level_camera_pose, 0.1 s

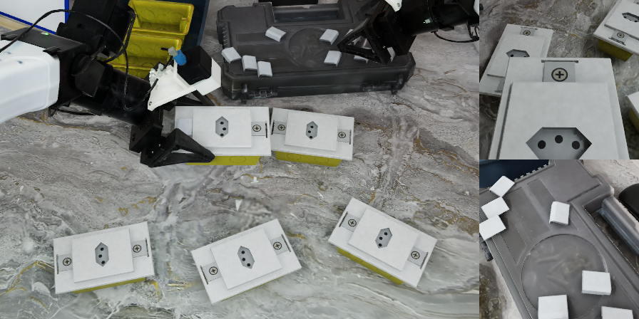R 178 612 621, -69 64 33, 47 5 88, 71. L -42 606 432, 82 57 0, 0 -1 -100, 77. Camera 746, 1 84 54, 100 -1 0
R544653405431564533547505588071 L490652358582557500500499400077

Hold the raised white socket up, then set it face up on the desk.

R538644395424560525534504594073 L490652358582557500500499400036
